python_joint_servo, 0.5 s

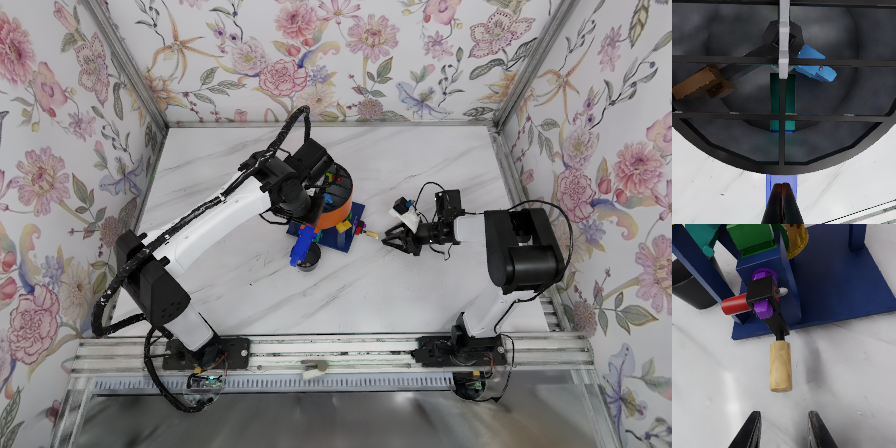R joints 3 99 38 -5 -55 -43, 294 -149 38, 18 83 -53, 89 -37 -28, 29. L joints -45 95 93 -71 -7 -23, 269 66 206, 29 -11 -95, -35 -94 1, 0. Camera -159 4 903, 50 -1 -87, -1 -100 0
right.servo_j([0.051, 1.736, 0.666, -0.088, -0.957, -0.755])
right.gripper.move(0.029)
left.servo_j([-0.789, 1.651, 1.615, -1.239, -0.121, -0.397])
left.gripper.move(0.000)

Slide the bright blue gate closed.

right.servo_j([0.028, 1.701, 0.693, -0.156, -1.007, -0.815])
right.gripper.move(0.030)
left.servo_j([-0.795, 1.656, 1.626, -1.246, -0.128, -0.407])
